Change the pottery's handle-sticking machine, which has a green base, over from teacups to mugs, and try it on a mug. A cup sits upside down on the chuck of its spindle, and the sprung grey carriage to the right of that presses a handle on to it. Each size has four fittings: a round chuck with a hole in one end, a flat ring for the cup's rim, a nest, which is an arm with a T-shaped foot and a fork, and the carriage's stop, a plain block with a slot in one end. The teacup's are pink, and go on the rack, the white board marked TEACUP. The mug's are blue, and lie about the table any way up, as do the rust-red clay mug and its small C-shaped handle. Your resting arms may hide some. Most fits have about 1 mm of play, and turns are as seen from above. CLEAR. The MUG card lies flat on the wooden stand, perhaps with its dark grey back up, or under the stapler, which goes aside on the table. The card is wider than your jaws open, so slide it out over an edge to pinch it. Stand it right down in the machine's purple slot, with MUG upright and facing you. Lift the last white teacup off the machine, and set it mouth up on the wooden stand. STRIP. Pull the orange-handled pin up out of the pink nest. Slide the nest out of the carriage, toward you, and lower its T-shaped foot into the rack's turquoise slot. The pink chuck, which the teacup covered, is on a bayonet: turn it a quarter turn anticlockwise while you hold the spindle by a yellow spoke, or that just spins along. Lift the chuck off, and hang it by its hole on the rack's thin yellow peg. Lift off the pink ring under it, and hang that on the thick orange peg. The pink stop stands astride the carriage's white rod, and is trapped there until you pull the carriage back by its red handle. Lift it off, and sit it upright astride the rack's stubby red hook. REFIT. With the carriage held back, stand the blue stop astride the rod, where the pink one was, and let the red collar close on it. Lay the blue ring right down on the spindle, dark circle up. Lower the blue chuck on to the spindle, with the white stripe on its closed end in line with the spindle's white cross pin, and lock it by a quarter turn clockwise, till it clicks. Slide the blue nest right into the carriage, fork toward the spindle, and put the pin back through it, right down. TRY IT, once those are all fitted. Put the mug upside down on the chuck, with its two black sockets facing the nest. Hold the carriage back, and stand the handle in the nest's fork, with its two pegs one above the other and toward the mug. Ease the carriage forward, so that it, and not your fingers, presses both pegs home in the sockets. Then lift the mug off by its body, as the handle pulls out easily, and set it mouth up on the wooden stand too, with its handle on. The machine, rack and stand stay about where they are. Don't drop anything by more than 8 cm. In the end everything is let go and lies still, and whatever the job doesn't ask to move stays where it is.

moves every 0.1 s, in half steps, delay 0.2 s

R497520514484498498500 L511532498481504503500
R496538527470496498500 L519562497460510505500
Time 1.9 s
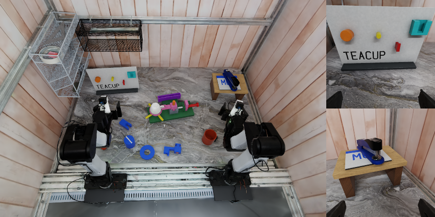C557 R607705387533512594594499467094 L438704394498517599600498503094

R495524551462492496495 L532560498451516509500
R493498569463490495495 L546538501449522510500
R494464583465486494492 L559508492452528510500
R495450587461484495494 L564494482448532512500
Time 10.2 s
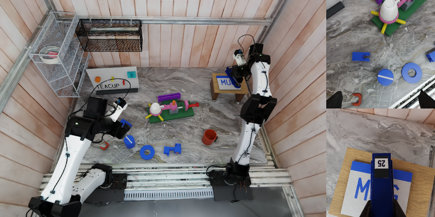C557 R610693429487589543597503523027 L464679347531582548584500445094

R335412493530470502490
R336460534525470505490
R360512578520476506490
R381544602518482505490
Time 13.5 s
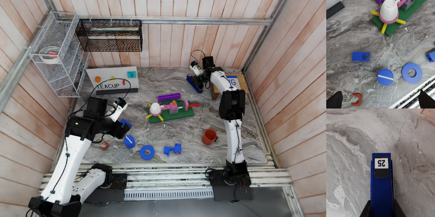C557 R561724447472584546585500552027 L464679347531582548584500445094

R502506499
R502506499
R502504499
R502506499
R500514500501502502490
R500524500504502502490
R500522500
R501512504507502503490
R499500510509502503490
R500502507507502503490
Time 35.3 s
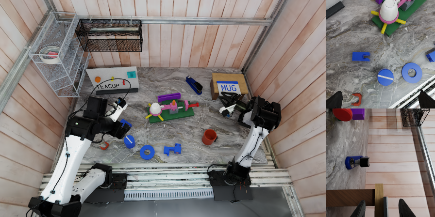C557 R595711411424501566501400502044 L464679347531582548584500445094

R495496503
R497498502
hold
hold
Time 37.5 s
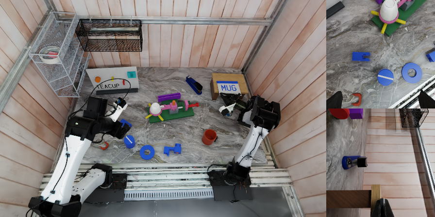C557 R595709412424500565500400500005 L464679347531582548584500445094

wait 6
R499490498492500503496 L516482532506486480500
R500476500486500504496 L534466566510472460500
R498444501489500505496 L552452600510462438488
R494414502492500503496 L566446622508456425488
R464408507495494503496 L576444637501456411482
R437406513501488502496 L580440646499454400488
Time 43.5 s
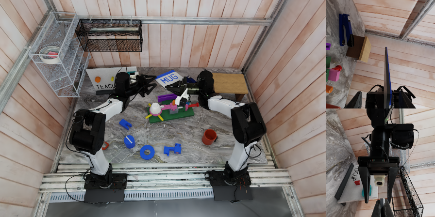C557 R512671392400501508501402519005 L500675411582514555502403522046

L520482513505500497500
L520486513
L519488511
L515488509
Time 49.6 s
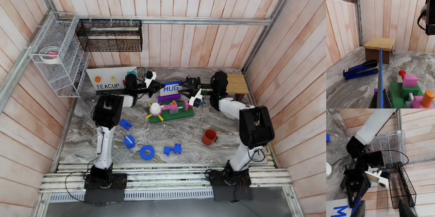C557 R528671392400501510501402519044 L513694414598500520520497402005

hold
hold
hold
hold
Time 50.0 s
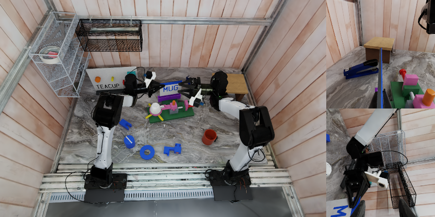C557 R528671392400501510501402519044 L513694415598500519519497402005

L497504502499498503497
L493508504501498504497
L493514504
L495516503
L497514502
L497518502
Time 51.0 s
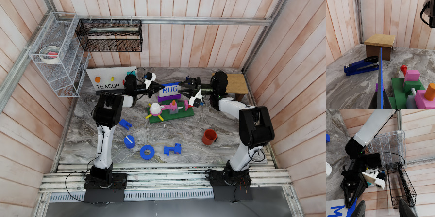C557 R528671391400501509501402519044 L512698415598502520520497402005

L497506502
L497506499
L497506499
L497506499
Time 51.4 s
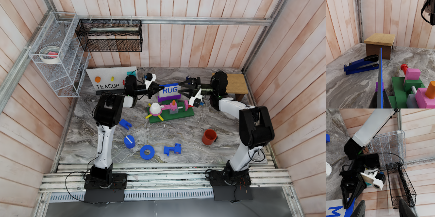C557 R528671391400501509501402519044 L512699415598502520520498402005

L498504501
L497504499
L497504499
L497504499
hold
L499504498
L499504498
L499504498
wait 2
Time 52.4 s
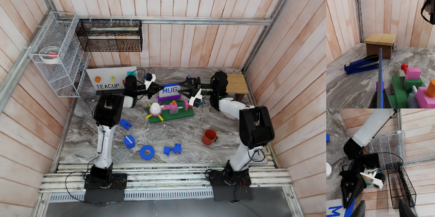C557 R528671391400501509501402519044 L512699415598501520520498402005

L500506500
L500508500
L501514502
L503518501
L502522499
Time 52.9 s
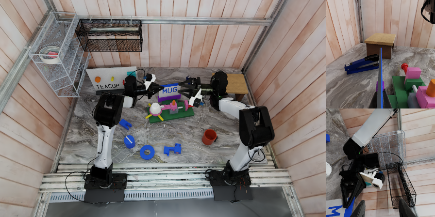C557 R528671391400501509501402519044 L512699415598501520520499402005

L502524499
L502524499
L503528501
L503532501
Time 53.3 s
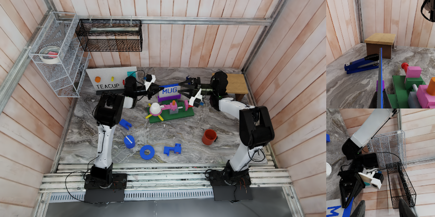C557 R528671391400501509501402519044 L512701415598501520520499402005

L503532501
L503530501
L501526502
L501522502
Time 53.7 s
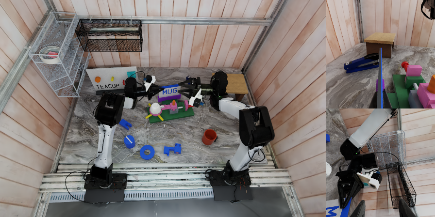C557 R528671391400501509501402519044 L512702415598500520520500402005

L502518499
L500512500
L502512499
L502512499
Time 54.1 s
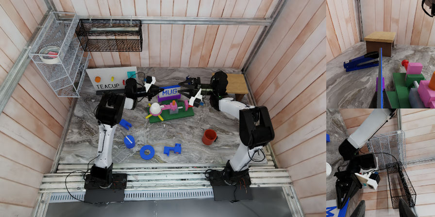C557 R528671391400501509501402519044 L512703415598500520520499402005

L502512499
L500512500
L500512500
L502512499498500501540
L502510499498500501540
L500508500498500501528
L500492500
L501482502
L501482502
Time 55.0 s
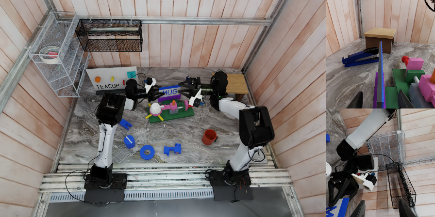C557 R528671391400501509501402519044 L512707415598502520520498402045

L501482502
L501482502
R506508513472514497500 L482482490503504498500
R510516527443528497500 L461480480506506498500
R523514531420542495500 L430488484497500499500
R532504527409550496500 L407490489491494501500
R546498515403558494500 L418470496481484503507
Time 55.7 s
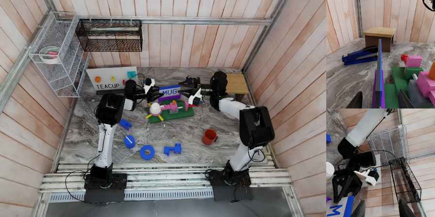C557 R528672393401503515501405531044 L509709414598503520520496402045

R559504509400564497500 L442456495468476506507
R570518497395570497500 L485438484457466514515
R579532489394574498500 L515430476449458521511
R589548472394578498500 L527450458444452535517
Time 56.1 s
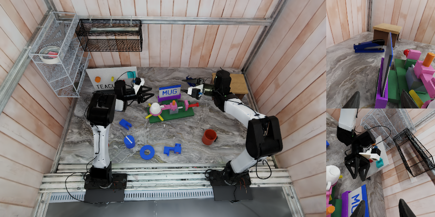C557 R534669394410518539515428568044 L495705413595509531532483407056

R598558460394582498500 L528478444439450545512
R609566440397586496500 L505524425434446563517
R615568427401590496500 L481556409432444576512
R623570407407592494500 L457566394440448587512
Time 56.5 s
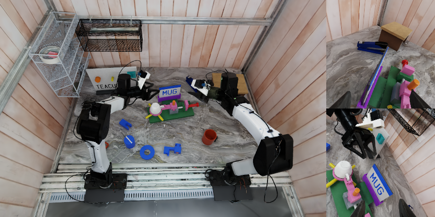C557 R545672388427541555542463583044 L503691407583532545554471421078

R627570395414592492500 L442554387453454593507
R626564386425590492500 L440536405469466587500
R620558380434586491500 L442524423481476580500
R604548389447574492500 L451532455487484564500
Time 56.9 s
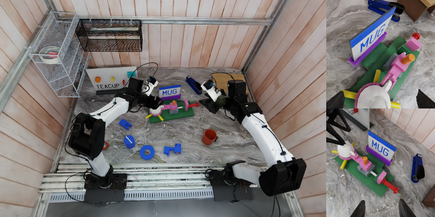C557 R559676376450562561570488570044 L503699393557568546576478439090

R592540399457564493500 L462540475489490548500
R571532422470548494500 L472530490494494530500
R555524442478536495500 L483520499496496519500
R536518464486524497500 L491508501498498511500
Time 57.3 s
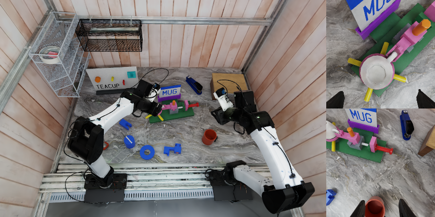C557 R573680359474577558590498543044 L498704385531585543584497445090

R523514480490516499500 L497500502500500507500
R514512488493510500500
R510508493494506499500 L502498503
R510508493497506499500
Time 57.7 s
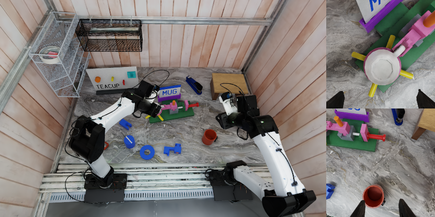C557 R576681355479580556593499536044 L497706385527587542584500446090

R508506495
R507504496
R503500498
hold
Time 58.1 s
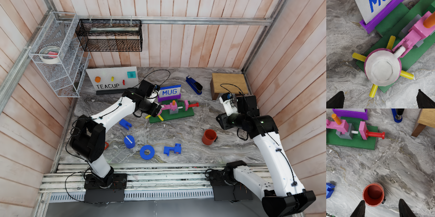C557 R577682355480581555594500534044 L497706385526587542584501446090

hold
hold
L508512509
L517524518497500499500
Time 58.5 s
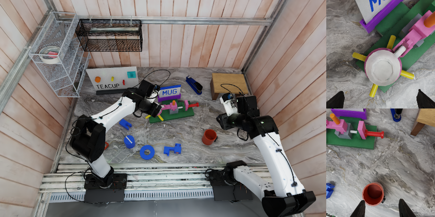C557 R577682354481581556594500533044 L497706385526587542584502446090

L521536525
L520538527
L517526522
L516516521504498492500
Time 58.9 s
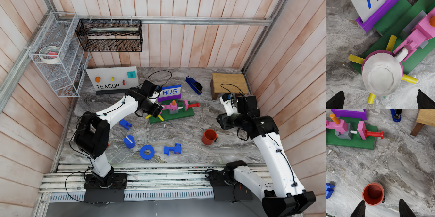C557 R577682354481581556594500533044 L498711387524589540584501445090

L515514519506498494500
L514516517504498495500
L512518514
L509518511
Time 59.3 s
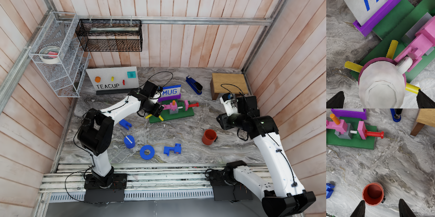C557 R577682354481581556594500533044 L500714389525588540584501445090

L508514512
L508512512
L507514510
L505510508
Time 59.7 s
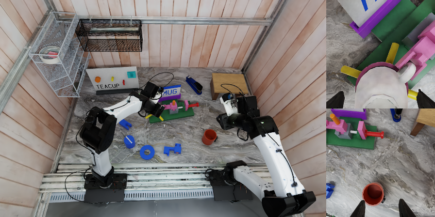C557 R577682354481581556594500533044 L501717390525588540583501445090

L504506507
L503504505
L502502503
L502502503
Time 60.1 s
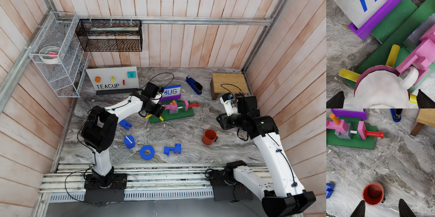C557 R577682354481581556594500533044 L502718391525588541583502445090

L501504502
L500506500
L499506498
L499506496
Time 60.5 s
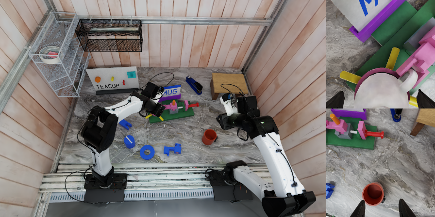C557 R577682354481581556594500533044 L502717392526587542584501445090

L498506494
L497506495
L497504495
hold
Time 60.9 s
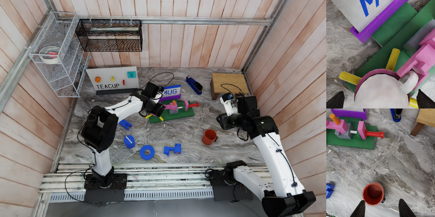C557 R577682354481581556594500533044 L502718392526587542584501446090

hold
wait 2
L500498500500500500495
L500498500500500500495
L500498500500500500491
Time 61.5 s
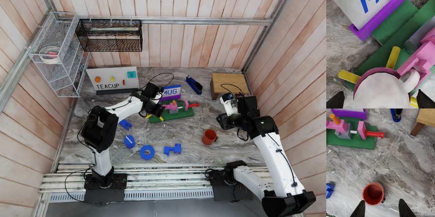C557 R577682354481581556594500533044 L502718392526587541584501446089

L500498500500500500491
L500498500500500500491
L500500500500500500491
L500498500500500500491
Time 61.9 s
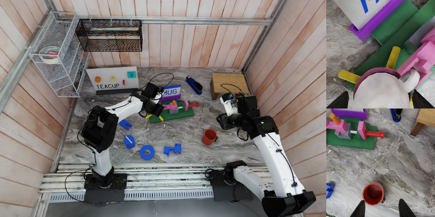C557 R577682354481581556594500533044 L502718392526587541584501446078

L500498500500500500491
L500498500500500500491
L500500500500500500491
L500500500500500500491
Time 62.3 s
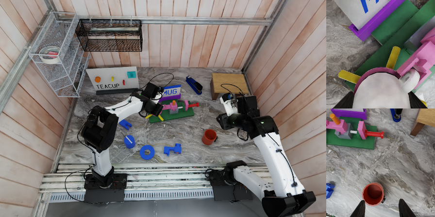C557 R577682354481581556594500533044 L502718392526587541584501446065

L500498500500500500491
L500498500500500500495
L500500500500500500495
L500500500500500500495
